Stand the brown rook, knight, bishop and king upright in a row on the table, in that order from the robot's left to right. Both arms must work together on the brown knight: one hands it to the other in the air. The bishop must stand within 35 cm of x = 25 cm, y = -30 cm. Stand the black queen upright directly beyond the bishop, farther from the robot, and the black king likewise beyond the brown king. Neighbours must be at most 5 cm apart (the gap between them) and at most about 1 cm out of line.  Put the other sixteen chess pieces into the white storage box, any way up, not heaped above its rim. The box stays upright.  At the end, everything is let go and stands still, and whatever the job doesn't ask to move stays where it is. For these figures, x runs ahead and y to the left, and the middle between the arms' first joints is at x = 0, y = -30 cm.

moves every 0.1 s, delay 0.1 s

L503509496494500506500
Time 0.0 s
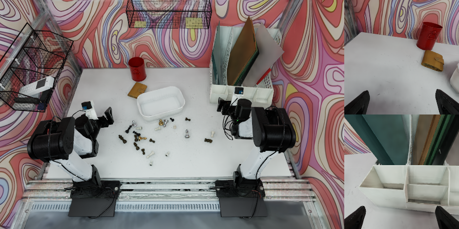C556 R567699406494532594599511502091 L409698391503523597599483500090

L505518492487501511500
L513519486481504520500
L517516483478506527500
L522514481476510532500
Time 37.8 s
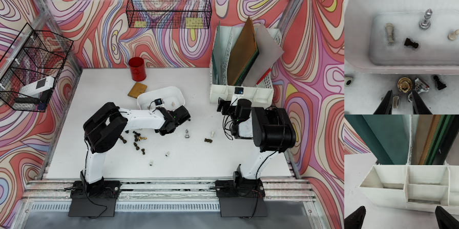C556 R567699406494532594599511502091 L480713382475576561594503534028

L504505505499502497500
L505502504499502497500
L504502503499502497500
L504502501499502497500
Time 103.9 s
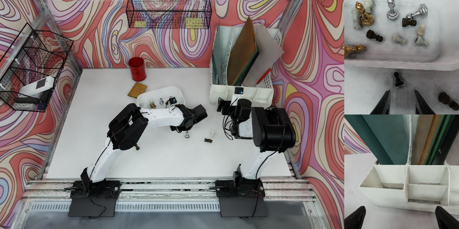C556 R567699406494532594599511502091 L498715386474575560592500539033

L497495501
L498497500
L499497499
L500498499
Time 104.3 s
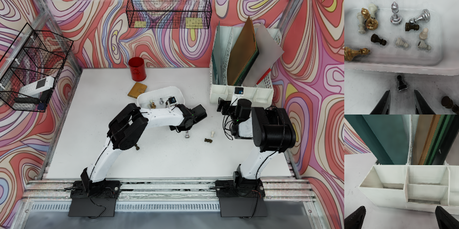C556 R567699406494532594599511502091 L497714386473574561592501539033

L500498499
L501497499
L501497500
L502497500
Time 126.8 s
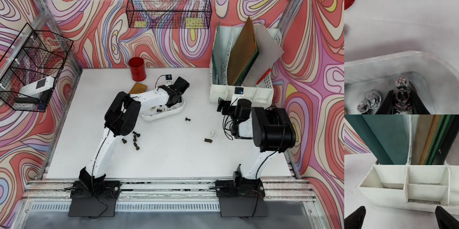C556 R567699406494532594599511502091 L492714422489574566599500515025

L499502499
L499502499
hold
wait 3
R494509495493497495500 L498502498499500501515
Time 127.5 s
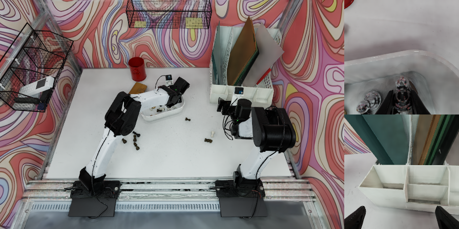C556 R567699406494532594599511502091 L492715422489575566599501515025

R488518490486494490500 L497503497499500501515
R476519484478487483500 L498489497498501501511
R466515481474481477500 L498474497
R457511479473473474500 L489461489497502500500
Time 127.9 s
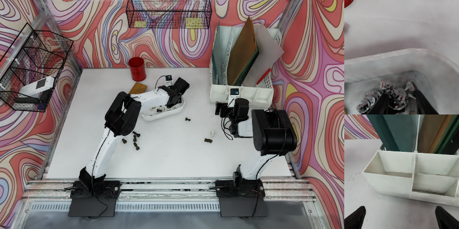C556 R561703403489547588599501512091 L492715421488575565599503515038

R454515473470468473500 L482447484497503498500
R448522466467460473460 L463441469496504496500
R444523460466454473460 L449439457495506494500
R436521457467444478462 L435449448492506495500
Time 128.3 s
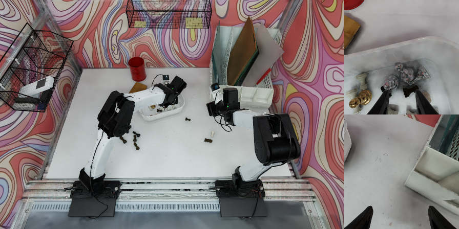C556 R544701401477569568587483547051 L482706411488580559599506512038

R430524454467437482482 L433459447491506495500
R433527457471439489490 L435470445490507495500
R437525460476442495500 L436477441489509496500
R458527468482460499500 L437479438488510496500
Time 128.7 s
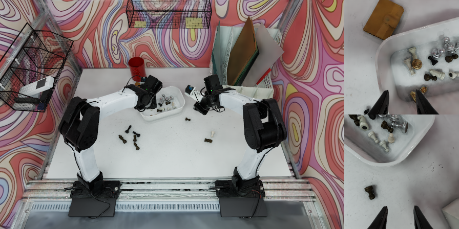C556 R521706397460586531544489589033 L457698394490585551599507509038

R477527476487476500500 L437479438488511495500
R491519481491488501500 L439481437488511495500
R495510486494493501500 L439485436488512495500
R497504490495496502500 L442490437488512495500
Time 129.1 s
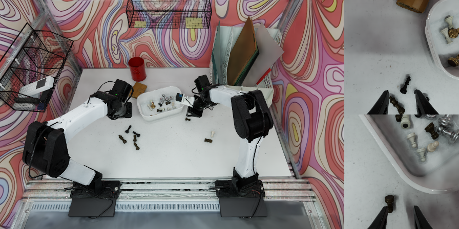C556 R516712393456588517527495596033 L433692377493591542600505504038

R498503490495497501500 L444494439489512495500
R498503491495497501500 L458498452492509495500
R498504490495497501500 L471501464495506495500
R498503492495498501500 L491501480498507496500
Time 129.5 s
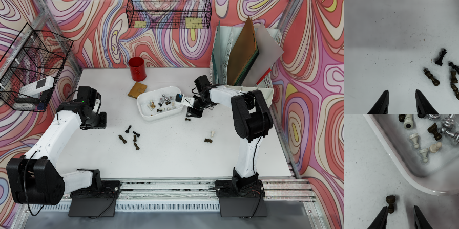C556 R516712392456588515525496597033 L412691362494594534600505504038

R498502495497499501500 L502498490500506496500
R499501498 L507495496502506496500
L507494498503504496500
L507493498503503496500
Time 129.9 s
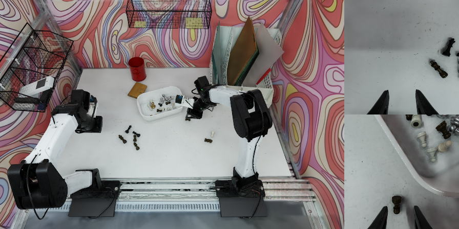C556 R515713391455588512524499597033 L411692360496595531600505500038

L507493498503502496500
L505494498502501496500
L504497499501500497500
L502499500
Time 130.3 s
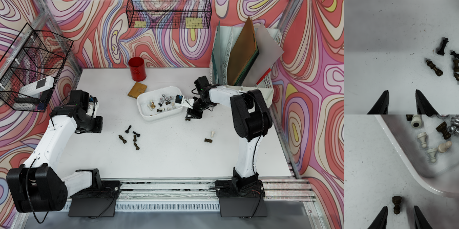C556 R515713391455588512524499597033 L413691360499594533600501498038

hold
hold
hold
hold
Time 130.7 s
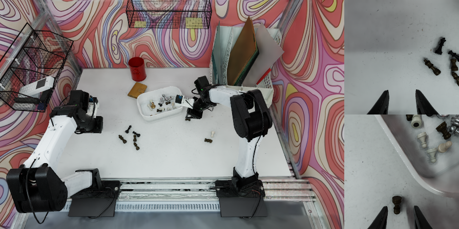C556 R515713391455588512524499597033 L413691360500594533600501498038

hold
R498507500
R496515499
R497521497
R498526493498501500500
R501523492497501499500
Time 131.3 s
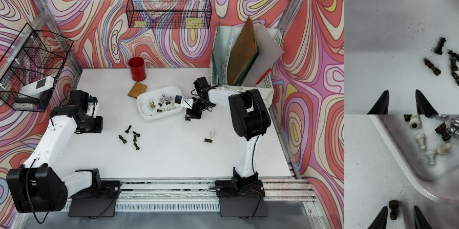C556 R514717391454588513523498597033 L413691360500594533600501498038

R501518493
R501514494
R501513493
R501512492497501499500
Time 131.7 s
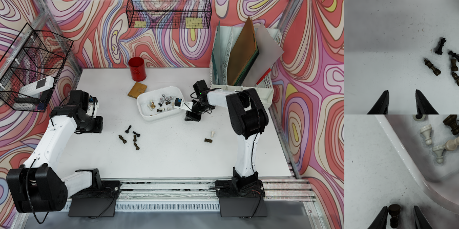C556 R514720391454588513523498597033 L413691360500594533600500498038

R502510492497501499500
R501508492497501499500
R501507492
R501507492
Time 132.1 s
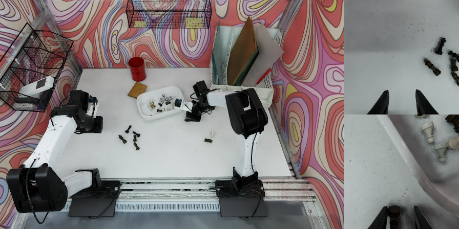C556 R514721391454588512523498597033 L413691360500594533600500498038

R501507492
R502506493
R501504496
R502504495
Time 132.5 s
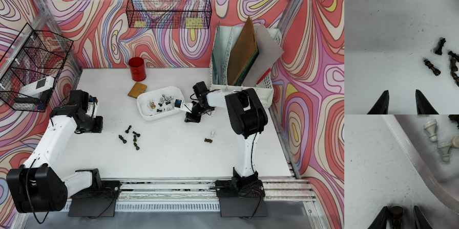C556 R514721391454588512524499597033 L413691360500594533600500498038

R502503495499500499476
R502502495499500499476
R504501496499500498487
R505501495498501497495
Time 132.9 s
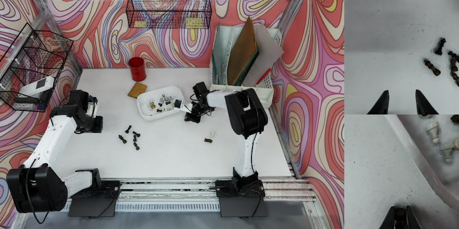C556 R513721390453587511524500597015 L413691360500594533600500498038

R506491493496501496495
R508482490495501496495
R506456492495503495504
R504430496496505496500
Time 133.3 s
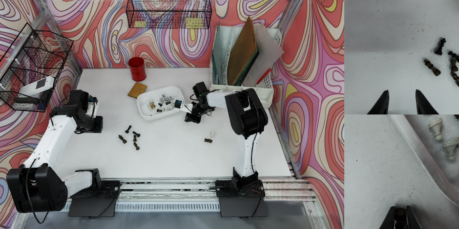C556 R515721387456590506525506597015 L413691360500594533600500498038

R492408514501512498500
R483399526504518499500
R468418538505528500500
R458440545504536500500
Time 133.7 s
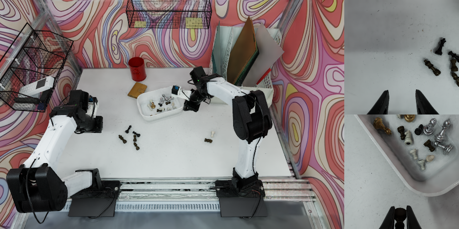C556 R508693395457589517537500593015 L413691360500594533600500498038

R448472552503541503500
R443496559503544505500
R451523555504539507500
R457535553507532509500
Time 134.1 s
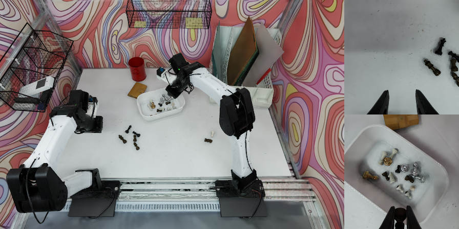C556 R488692409464588531566500575015 L413691360500594533600500498038

R474544541508522508500
R484548532509514507500
R494539521507508504500
R498531515506505502500
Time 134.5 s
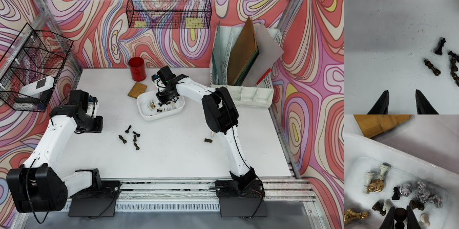C556 R483713413468588535577502564015 L413691360500594533600500498038

R497510516506503503500
R497496516507502503500
R497489516507502503500
R498489514506502503500
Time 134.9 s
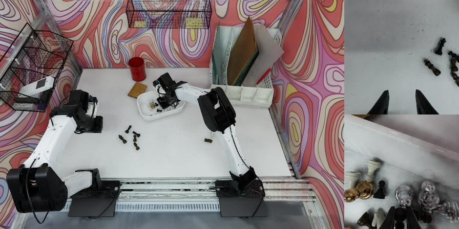C556 R483718414468587537577502563015 L413691360500594533600500498038

R499490513505502502500
R500491512505502502500
R499492510504501501500
R498492507503501501500
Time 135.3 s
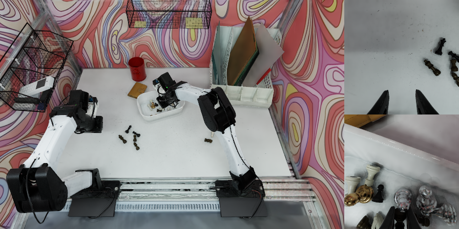C556 R482717415467586539578501563015 L413691360500594533600500498038

R498494505
R498494504
R498494504
R498495503
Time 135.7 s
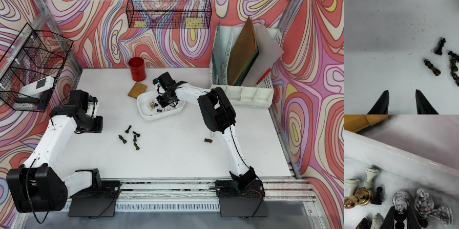C556 R482717416468586540578500562015 L413691360500594533600500498038

R499497501
hold
hold
hold
R501501498499500500515
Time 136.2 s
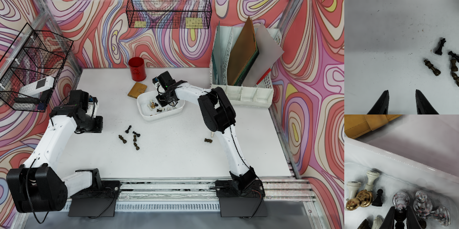C556 R482716417467585541578500562015 L413691360500594533600500498038

R502502497499500499515
R504490495497500498510
R505477492496500497500
R508454490495502498500
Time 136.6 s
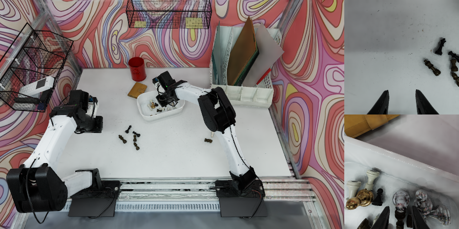C556 R482715416468586540578500562029 L413691360500594533600500498038

R512434488494504499500
R530435475490511501500
R547442463486518502500
R568467448480525500500
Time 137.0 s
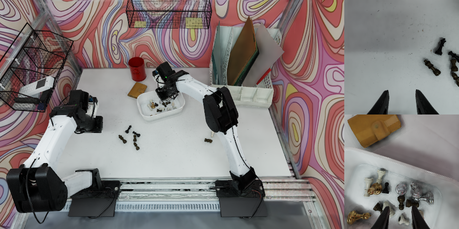C556 R486697413470587538583504556029 L413691360500594533600500498038

R579490440475529498500
R582510434472531495500
R581516433473531495500
R579516432475531494507
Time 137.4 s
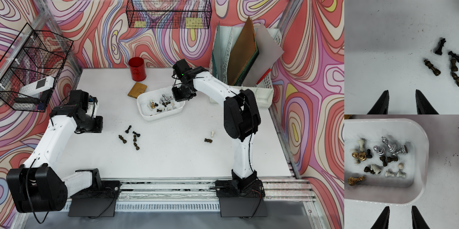C556 R511696397482595525596511527029 L413691360500594533600500498038

R578514433477532493507
R575514437480531493500
R573517439482530492500
R560526450486524492500
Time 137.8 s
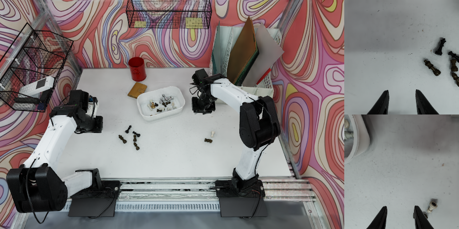C556 R534701379492599510599508493035 L413691360500594533600500498038

R546532460489519493500
R527535472492511495500
R515535480494505497500
R507522489497502498500
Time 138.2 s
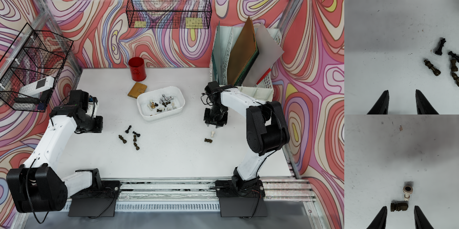C556 R544710370498600501597502477035 L413691360500594533600500498038

R505513492
R505508492497500498500
R506506490497500498500
R506506488496500498500
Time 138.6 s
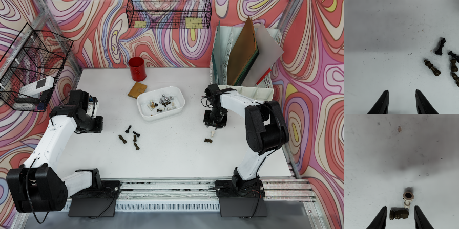C556 R544712371498600503597503476035 L413691360500594533600500498038

R507506487495500498500
R506504489496500498500
R504502492497500498500
R503501493
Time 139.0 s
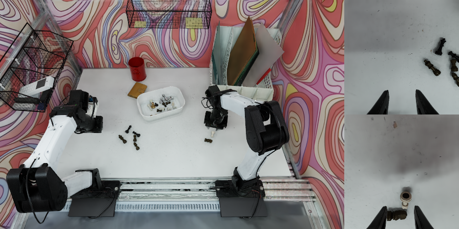C556 R545714369499600501597501476035 L413691360500594533600500498038

R501500495
R500500497
hold
hold
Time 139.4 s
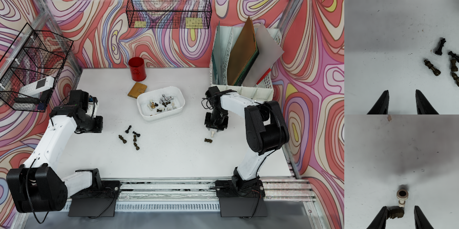C556 R546714368500600499597500476035 L413691360500594533600500498038

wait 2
R500506502501502501500
R501512504502503501500
R501517504502503501500
R500519505502503501500
